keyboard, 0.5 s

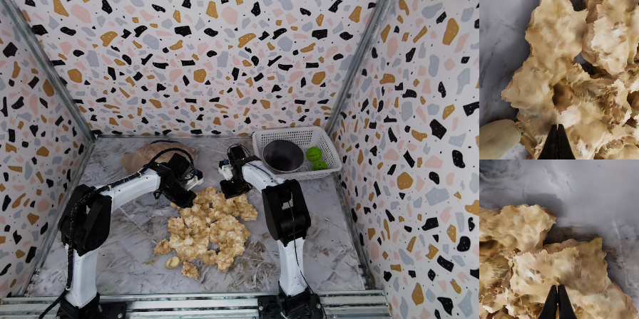R -16 871 524, -34 94 9, 84 26 47, 0. L -157 873 479, 34 94 5, 78 -25 -58, 0. Camera 930, 3 78 63, 100 -4 0

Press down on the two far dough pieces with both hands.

R> d4 f6 s5 k1 l1 L> a4 f4 s2 j1
